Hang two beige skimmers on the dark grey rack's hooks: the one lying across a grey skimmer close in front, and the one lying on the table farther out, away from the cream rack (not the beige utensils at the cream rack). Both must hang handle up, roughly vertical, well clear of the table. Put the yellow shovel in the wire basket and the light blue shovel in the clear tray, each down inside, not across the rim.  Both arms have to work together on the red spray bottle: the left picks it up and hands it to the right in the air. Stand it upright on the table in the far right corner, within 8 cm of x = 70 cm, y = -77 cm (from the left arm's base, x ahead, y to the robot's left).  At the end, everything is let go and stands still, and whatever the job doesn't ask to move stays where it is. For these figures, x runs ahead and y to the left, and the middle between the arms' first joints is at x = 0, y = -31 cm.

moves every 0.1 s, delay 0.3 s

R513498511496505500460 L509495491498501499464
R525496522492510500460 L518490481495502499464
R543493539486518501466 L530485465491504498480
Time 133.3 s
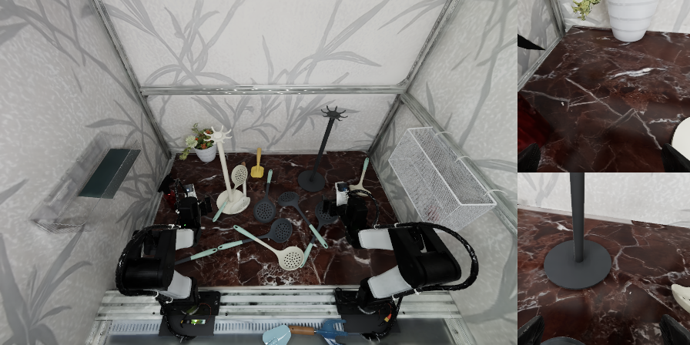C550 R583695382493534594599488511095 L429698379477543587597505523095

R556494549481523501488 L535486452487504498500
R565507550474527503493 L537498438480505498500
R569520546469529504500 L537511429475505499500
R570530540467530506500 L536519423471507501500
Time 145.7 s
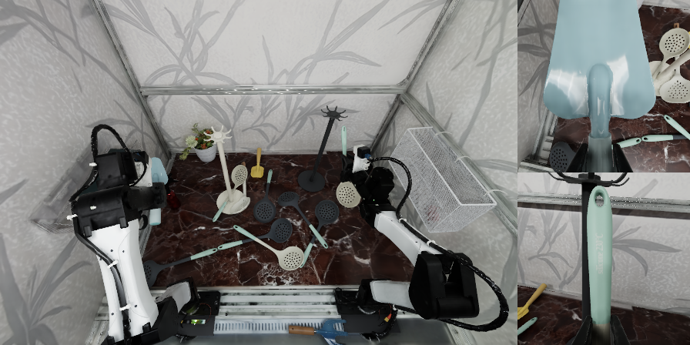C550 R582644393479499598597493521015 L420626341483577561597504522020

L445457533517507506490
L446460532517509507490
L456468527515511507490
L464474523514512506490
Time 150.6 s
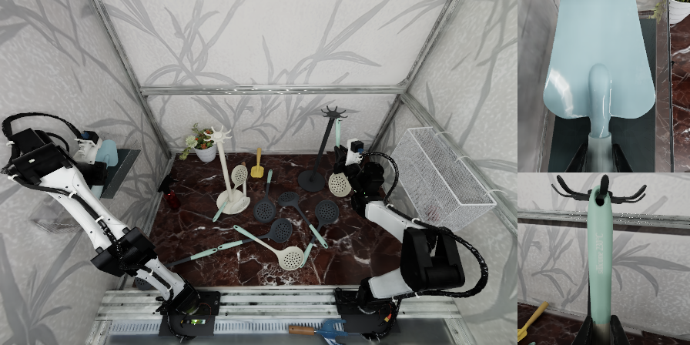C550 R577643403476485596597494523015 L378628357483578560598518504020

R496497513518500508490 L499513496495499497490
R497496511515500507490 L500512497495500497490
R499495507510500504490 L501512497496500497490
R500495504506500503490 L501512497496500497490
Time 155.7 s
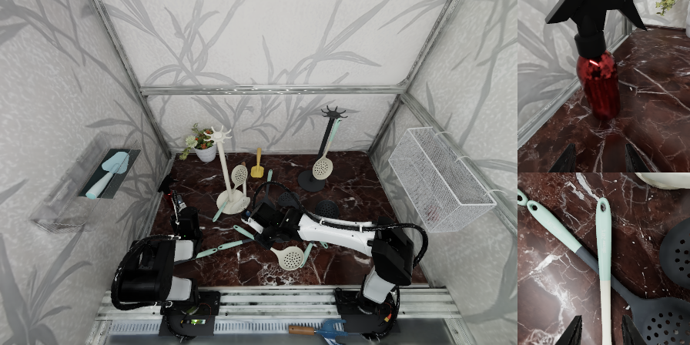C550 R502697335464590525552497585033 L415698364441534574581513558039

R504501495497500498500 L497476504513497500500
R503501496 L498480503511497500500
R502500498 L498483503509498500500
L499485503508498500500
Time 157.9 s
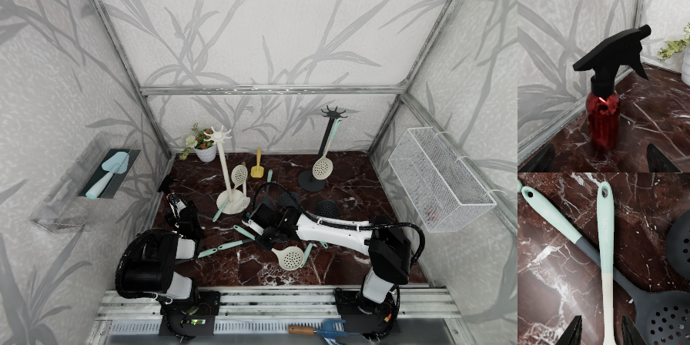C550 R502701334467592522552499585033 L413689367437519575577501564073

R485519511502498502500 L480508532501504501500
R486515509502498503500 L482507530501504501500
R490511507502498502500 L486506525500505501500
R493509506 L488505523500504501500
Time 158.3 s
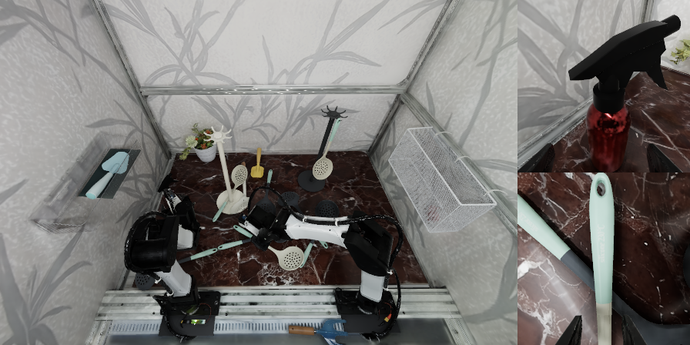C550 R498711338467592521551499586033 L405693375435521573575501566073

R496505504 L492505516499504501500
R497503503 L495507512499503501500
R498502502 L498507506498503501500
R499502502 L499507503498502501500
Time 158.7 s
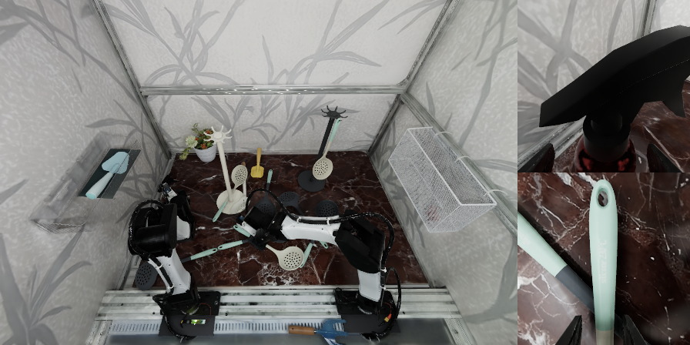C550 R496714339466592521551499586033 L400693382436520574576499565073

R500503502 L500505501498502501500
R500503502 L500505501498502502500
R500503501 L500505501498502502500
R501502501 L499505501
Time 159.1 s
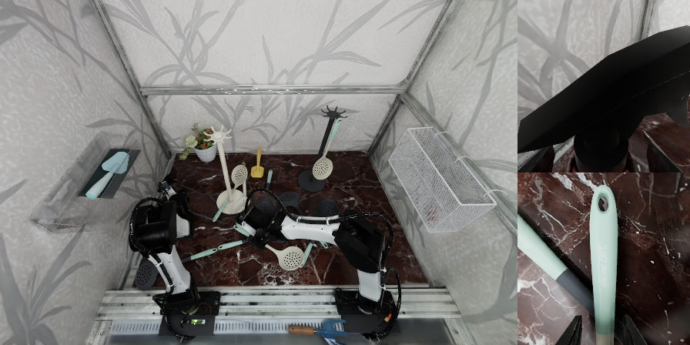C550 R496714339465591522551499586033 L399694384437520575576499564073

L499505500
L500503500
hold
hold
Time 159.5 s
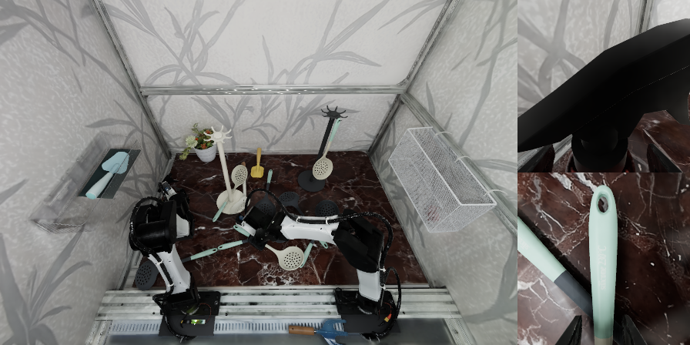C550 R495714340465591522550498587033 L399695384438520575577501564073

hold
hold
hold
R502495498
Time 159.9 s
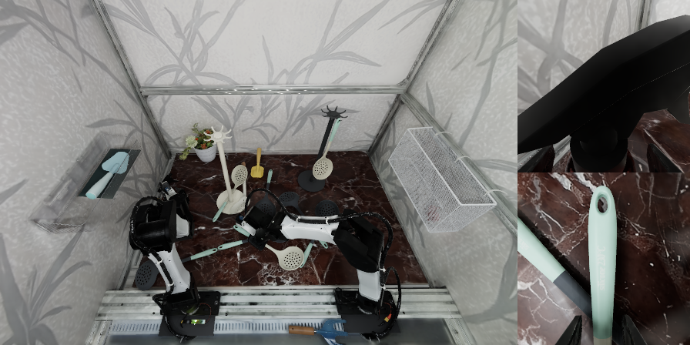C550 R495714340465591522550498587033 L399695384438519576578502563073

R504488497500500501500
R511485493504500507500
R519482489508500513500
R524485487512500520500
R519489490515500525500
R505493498514500525500
R494494504513500522500
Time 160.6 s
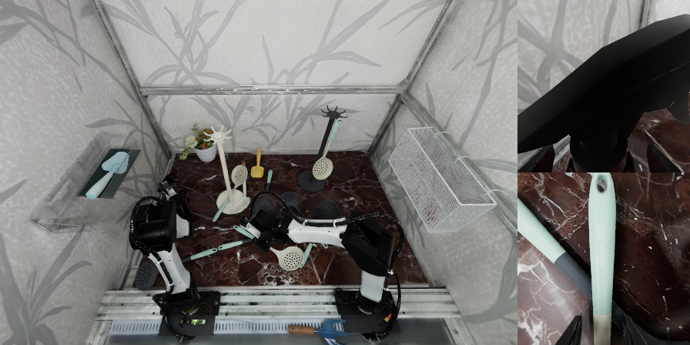C550 R503714335460588525550498587033 L399695384438519576578502563073

R485489509510500518500
R487491507508500513500
R490493505505500508500
R495497503503500504500
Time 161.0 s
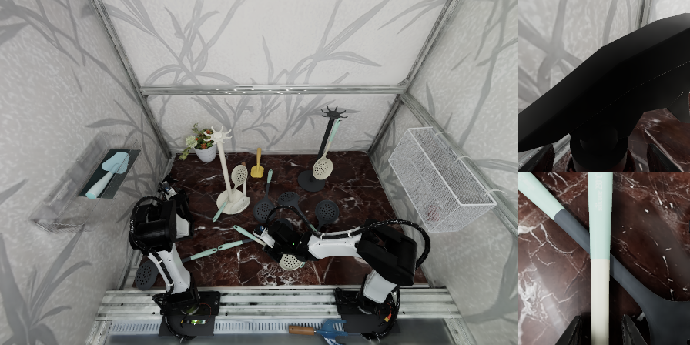C550 R507717334446577533550498586033 L399695384438520576578502563073

R499500500
hold
hold
R502501499
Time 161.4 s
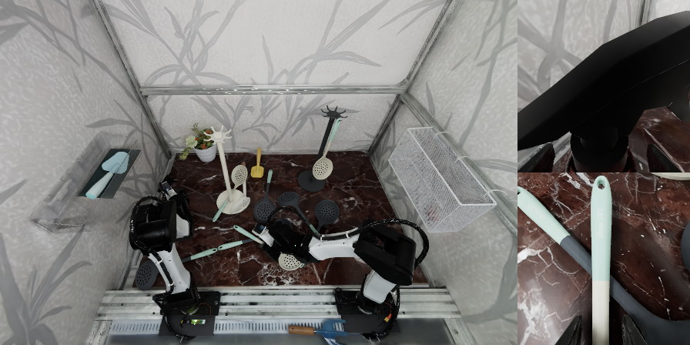C550 R504715335441573536550498586033 L399695384438520576578502563073

R502502499
R502502499
hold
hold
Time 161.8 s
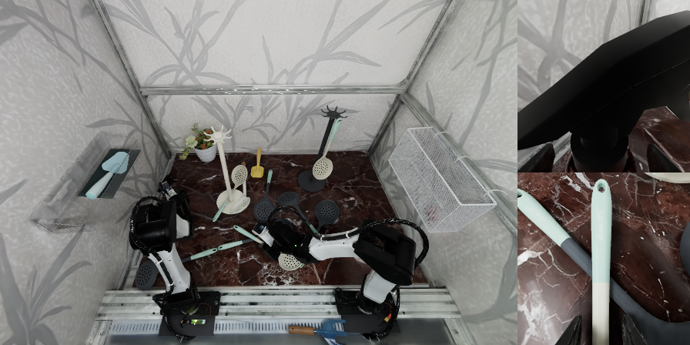C550 R504715335441572536550498586033 L399695384438520576578502563073

hold
R501500500500500500466 L500500500500500500460
R500500500500500500466 L500500500500500499460
R500500500500500500486 L500500500500500500460
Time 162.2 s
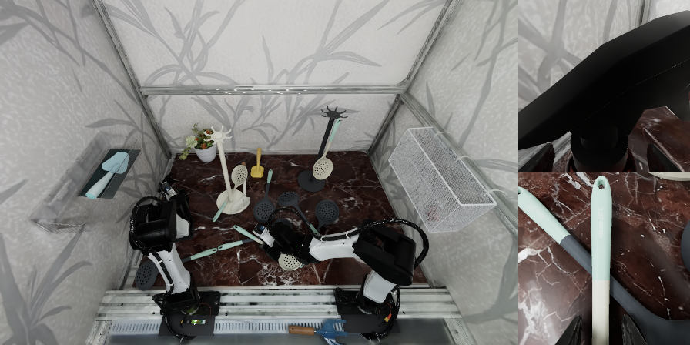C550 R504715335441572536550498586033 L399695384438520576578502563073

R500500500500500500488 L500500500500500500460
R500500500500500500488 L500500500500500500460
R500500500500500500488 L500500500500500500460
hold
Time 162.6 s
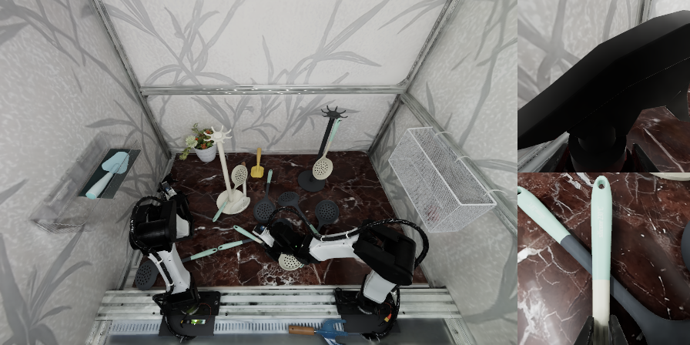C550 R504715335441572536550498587013 L399695384438520576578502563049

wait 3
R501493500 L501494500
R501487499 L502487499
R503474497 L504472497
R504462496 L506458496500501500490
R506454496498504500490 L515443493503507500490
R507452496497508500490 L523438492503513500490
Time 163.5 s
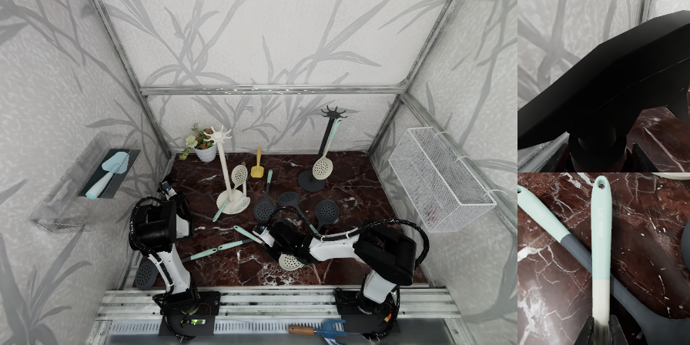C550 R505715334442573535550498587013 L399694383438522575578503563049

R512463494495514498490 L540447490502524500490
R519475490492518496490 L555459488500533501490
R525484487492520495490 L572476485498542502490
R528486487493522496490 L582485485497547502490
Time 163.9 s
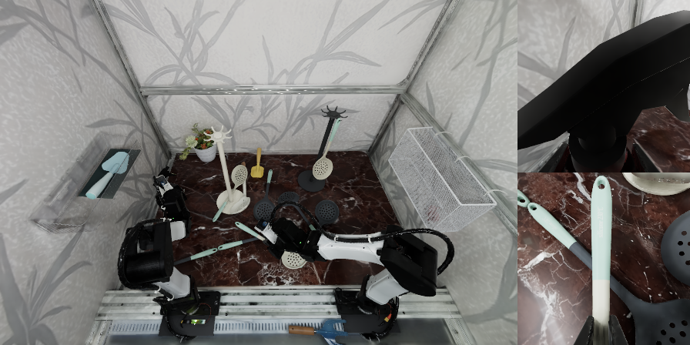C550 R507702333443573537554499584013 L404675380445517582583499556049

R529484485496521498490 L591490483498550502490
R530485483497521500490 L595490481499551502490
R534489483498520500490 L597492478500551502490
R538494484499521500490 L596492475500551502490
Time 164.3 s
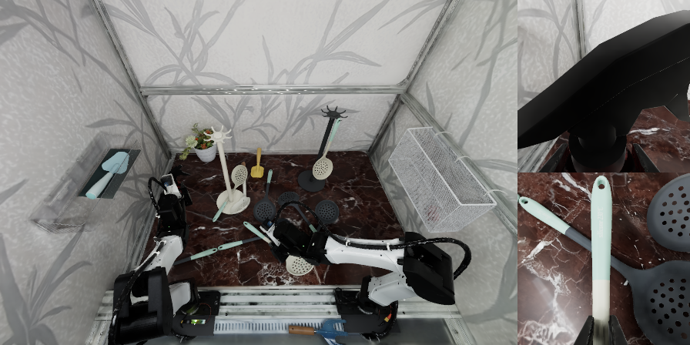C550 R514700328453579540567502574013 L425668375481517597598499519049

R541495488499522499490 L595492471501551502490
R542493491500523500490 L593491468502551502490
R546485496502528500490 L592488465503550502490
R550479500504532499490 L590484463504550501490
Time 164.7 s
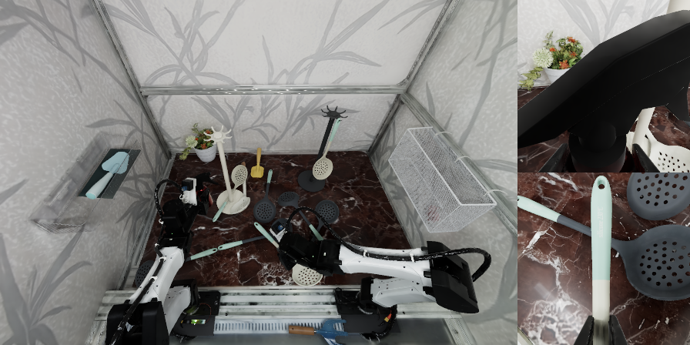C550 R523697322460579546577503563013 L453668369529520593595498470049

R552465509509537498490 L588480463506550501490
R553451518514542498490 L585476463507549500490
R547433532521543499490 L583475461508549499490
R544424543527542498490 L581475459508549497490
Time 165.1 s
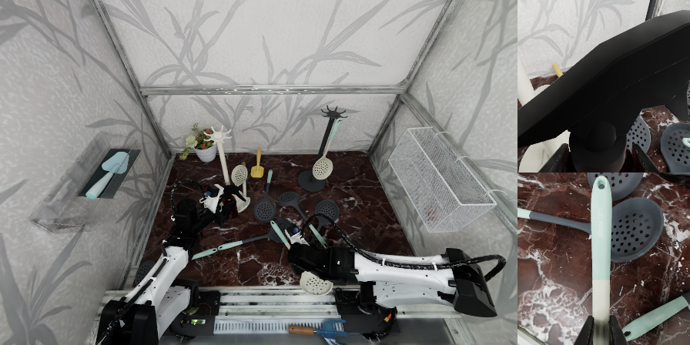C550 R535694319473579555591501542013 L481670358571524567569495428049

R539426554530536495490 L572477462508544496490
R534429561533530493490 L563478464508540496490
R528435565534522493490 L545477473509530495490
R519439565534516493490 L532476480509522494490
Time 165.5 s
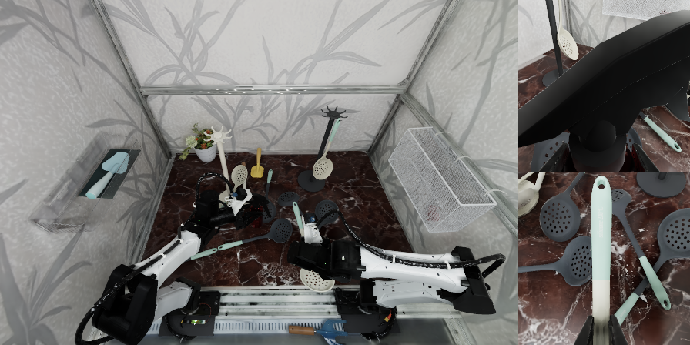C550 R542675330496566575600498506013 L507669347594524525528492404049

R511446562532511494490 L516479487508514495490
R506453559530509495490 L509481493508509495490
R505463553527507495490 L505481496508506496490
R504466549526507496490 L504482497507505496490
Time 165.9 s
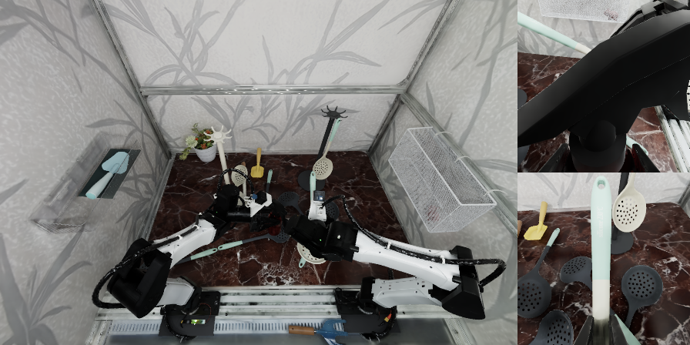C550 R549660350515542589599496485013 L519668341597523502504493400049

R504468545525507497490 L504482498507504496490
R505468543525508499490 L504482498506504496490
R508468543525510499490 L503485498505503497490
R512468543525512499490 L502489499504502497490
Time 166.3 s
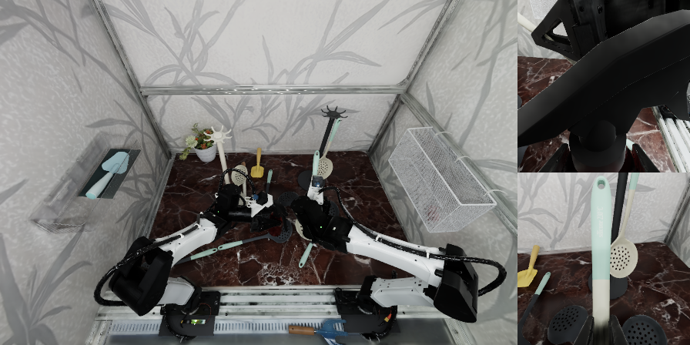C550 R551656366522521595597492479013 L519667340598522500502495400049

R514469540523513499490 L500494499503501498490
R516469536522513500490 L500496500
R513467525519510502490 L500497500
R509464518517508503490
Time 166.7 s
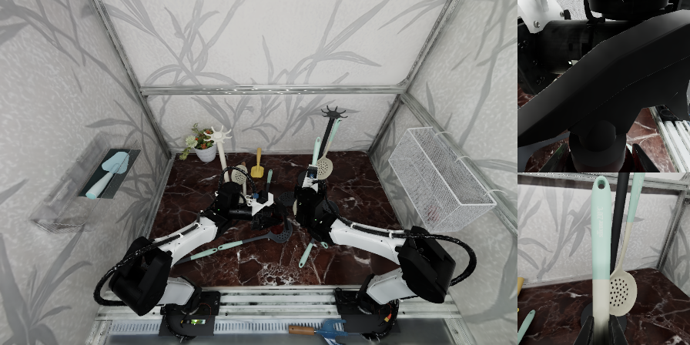C550 R553655380532503595594490468013 L520664340598519498499498400049

R506466507513505505490
R504473503509503505490
R502481501506502504490
R502485501505501503490
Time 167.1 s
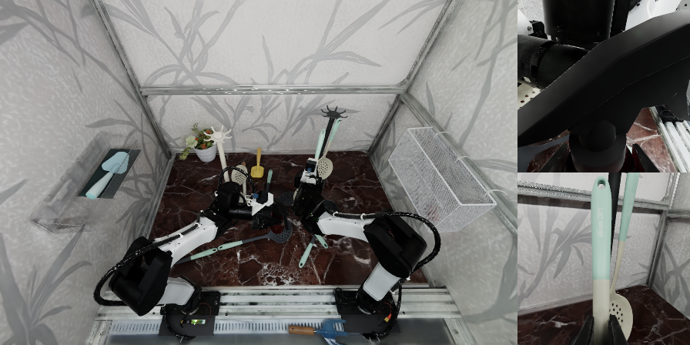C550 R556652388541490591591492459013 L520664340598519498498499400049

R501486502504501503490
R501487502503501503490
R500490502503501502490
R500495501
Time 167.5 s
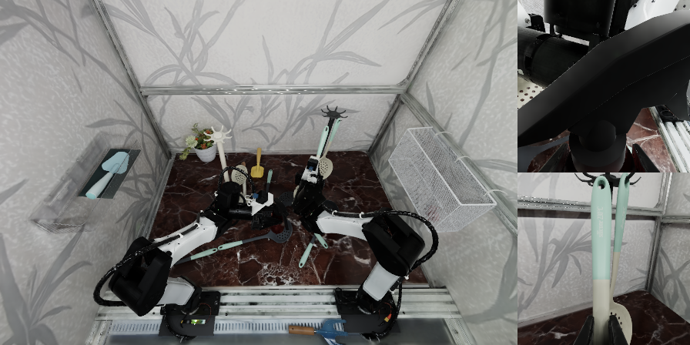C550 R556650387542488590590495457013 L520663340598518498498500400049

hold
hold
hold
hold
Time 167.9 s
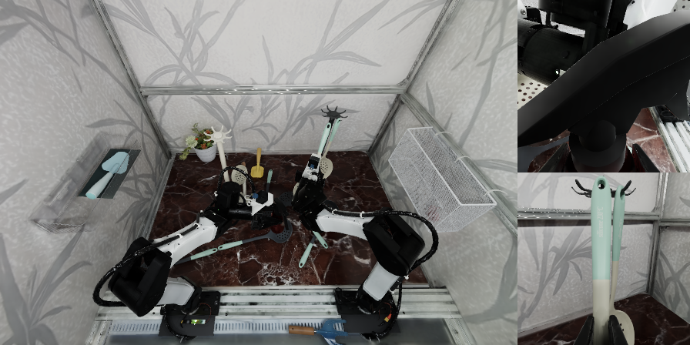C550 R556647388543487589590498457013 L520663340598518498498500400049

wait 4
R501493501498500501490
R502487501497501501490
R503484504497501501490
R506481504
R508485504
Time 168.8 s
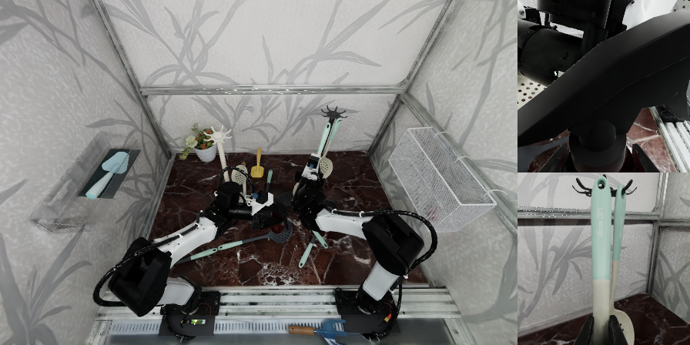C550 R556647389543488589590496456013 L520663340598518498498500400049

R508491505
R505496504
R504497505
R502498505501498502490
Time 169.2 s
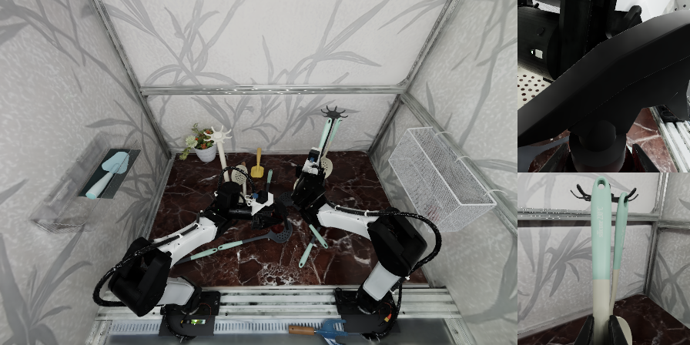C550 R558644391545490589589495454013 L520663340598518499499500400049

R501499506501498502490
R502503508503498501490
R502506511504497499490
R503510514508497497490
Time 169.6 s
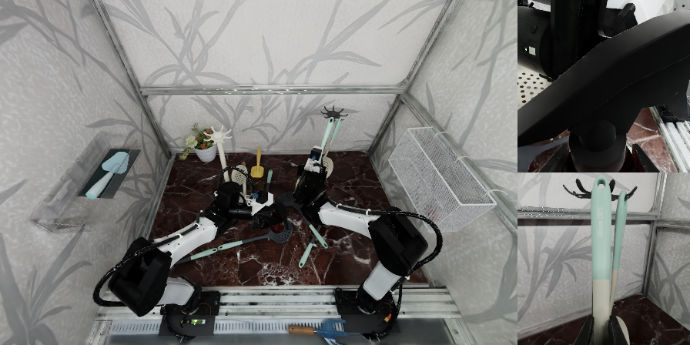C550 R560644392546490588589495454013 L520663340598518499499500400049

R504510516511497496490
R503508512511497495490
R503504508510497496490
R502502503506498496490
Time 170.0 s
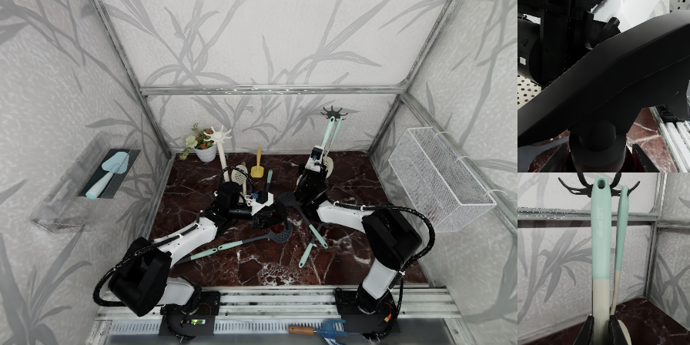C550 R561647397546485588588497454013 L520663340598518499499500400049

R500501500504498497490
R499500499502498498490
hold
R499502499
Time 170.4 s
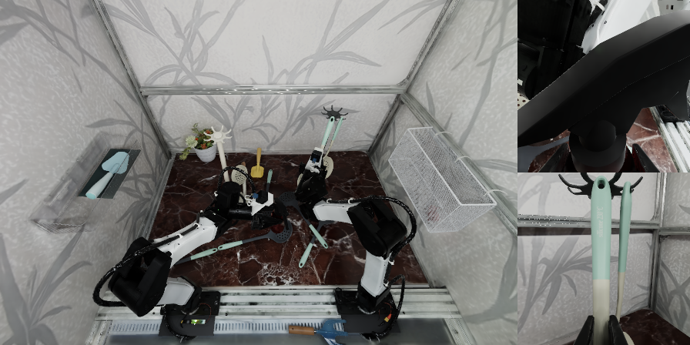C550 R562648400544476587589498454013 L520663340598518499499500400049

R499503499
R499504500
R498504500
R498503500
